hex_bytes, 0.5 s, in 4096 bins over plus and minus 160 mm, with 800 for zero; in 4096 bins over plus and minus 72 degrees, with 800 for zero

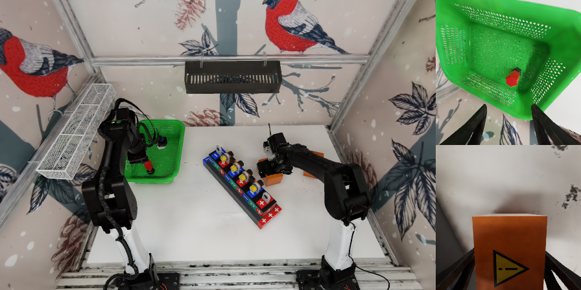R 236 841 547, -9 94 32, 96 0 27, 90. L -313 714 547, -4 94 33, 26 33 -91, 66. Camera 887, 0 77 64, 100 0 0

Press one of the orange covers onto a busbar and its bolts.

7FF7F47FE8008008000C3800800800800800800463
